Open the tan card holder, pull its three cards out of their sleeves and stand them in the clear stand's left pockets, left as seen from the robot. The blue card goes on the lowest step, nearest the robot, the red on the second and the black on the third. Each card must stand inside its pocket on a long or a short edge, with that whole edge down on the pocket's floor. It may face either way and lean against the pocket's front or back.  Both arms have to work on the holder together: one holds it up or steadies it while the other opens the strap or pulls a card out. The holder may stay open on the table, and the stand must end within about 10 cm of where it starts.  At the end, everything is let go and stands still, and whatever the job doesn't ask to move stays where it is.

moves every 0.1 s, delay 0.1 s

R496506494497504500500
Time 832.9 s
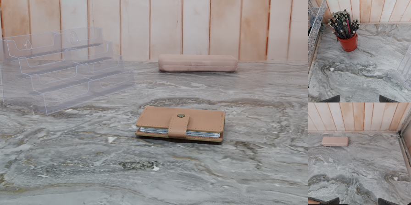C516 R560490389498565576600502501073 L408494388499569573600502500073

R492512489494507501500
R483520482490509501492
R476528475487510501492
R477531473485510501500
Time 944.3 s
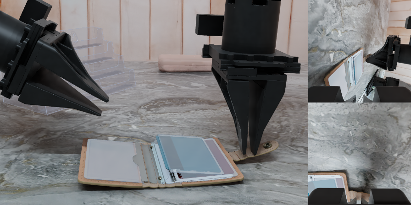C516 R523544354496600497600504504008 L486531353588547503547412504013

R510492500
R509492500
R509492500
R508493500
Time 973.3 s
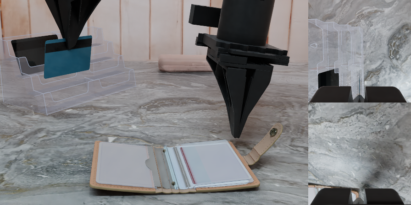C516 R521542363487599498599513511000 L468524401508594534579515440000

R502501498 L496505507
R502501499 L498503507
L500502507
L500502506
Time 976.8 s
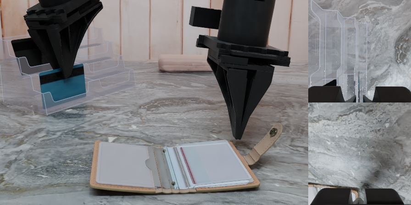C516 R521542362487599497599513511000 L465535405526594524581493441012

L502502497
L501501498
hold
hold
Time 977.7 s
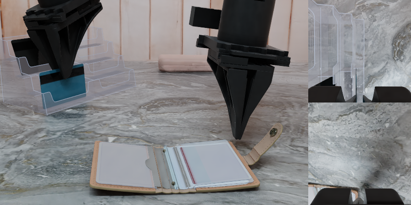C516 R521542362487599497599513511000 L465535403526594521580490441012

L497475503508497510500
L505474497512496515500
L515470492515496517500
L530471482514496512500
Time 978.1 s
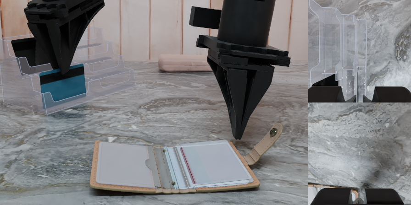C516 R521542362487599497599513511000 L465534402518595525581500441012

L538471477511495506500
L534474471505491495496
L528478467499487487500
L516481464493482480500
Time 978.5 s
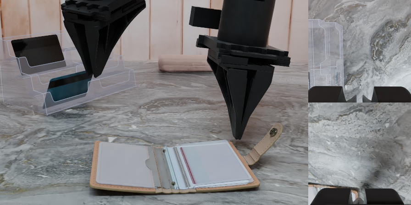C516 R521542362487599497599513511000 L478532392512595529580508441005

L511483462489480475507
L509484461487479472500
L509484462486478470500
L510483464486478470500
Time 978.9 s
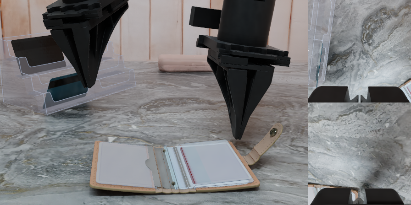C516 R521542362487599497599513511000 L477533378524595518589486457004

L512482465486479469500
R500500498 L513482466487479469500
R501501495 L513482466487480469500
R501502494 L512484469488481471500
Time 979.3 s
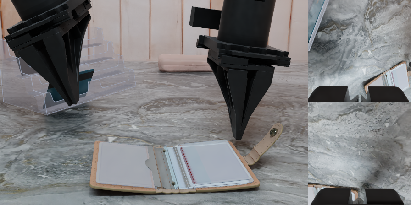C516 R521543362488599496599513510000 L476534364543590508589459482004

R500502495 L511485472489482472500
R498501498 L511492483494486476496
R497500501503500502500 L511498492497489480500
R496498502503500502500 L514505505501493486500
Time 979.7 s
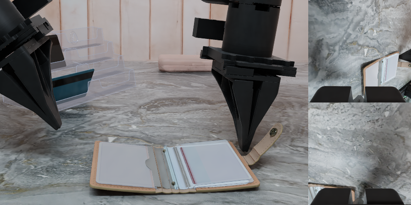C516 R523545359489599494599512510000 L474537352559581504581441505000

R495496503503500502500 L515510512504496490500
R495495504503500502500 L516512514504497493500
R496495503503500502500 L515514511502498496500
R496495503503500502500 L515508507501498497500
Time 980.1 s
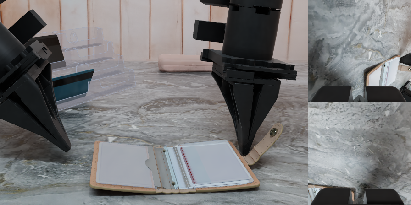C516 R523546359489599494599512510000 L477543352564576506576435509000

R496495503503500501500 L516502506
R497495502 L515497504502499498500
R497495502 L512496504
R499497501 L508496504
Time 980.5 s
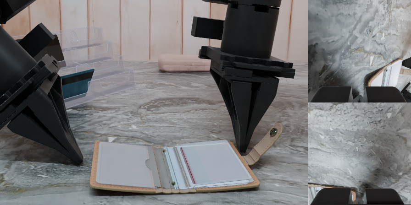C516 R522545360488599496599513511000 L480546353565575506575434510000

L506496505
L505496505
L505496505
L505496505
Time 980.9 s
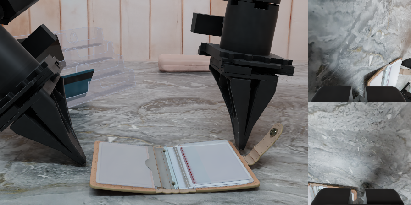C516 R521544360487599497599513511000 L480546352566575505575434510000

L504496506
L503496506
L502496506
L502497504
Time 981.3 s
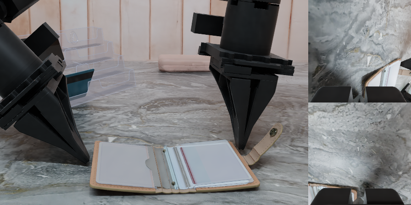C516 R521544360487599497599513511000 L481545353565575507575434510000

L501498501
hold
hold
hold
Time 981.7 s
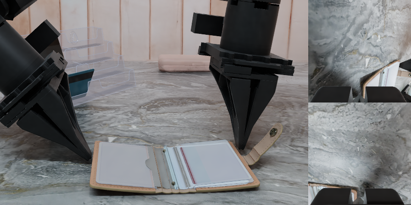C516 R521544360487599497599513511000 L482545354565575507575434510000

hold
R499499500 L501499500
R499498500 L502499500
R498498500 L502499500
R496498500 L502499501
R495498500 L501499501
R494498500 L501499501
R494498501
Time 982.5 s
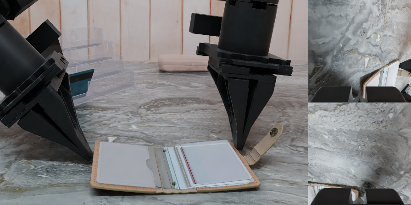C516 R521544359488599497599513511000 L482545354565575507575434510000

R494498502
R493498502
R492498502
R492499502
